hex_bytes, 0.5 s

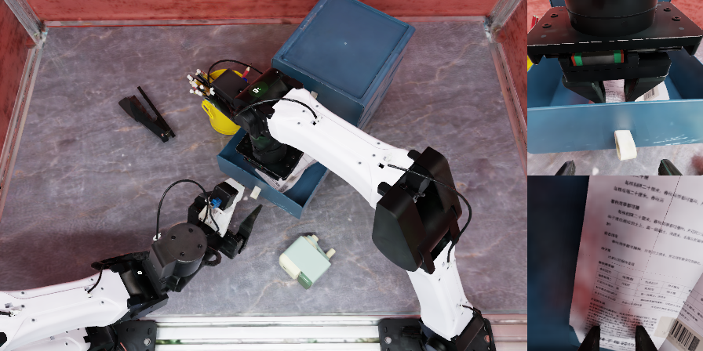R 10 720 320, 6 100 3, 83 -3 -56, 23. L -43 701 247, 56 32 76, 80 1 -60, 56. Camera 822, -1 92 39, 100 1 0

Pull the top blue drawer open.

835A3D6108817FC7F6BD68008008008008008005DA
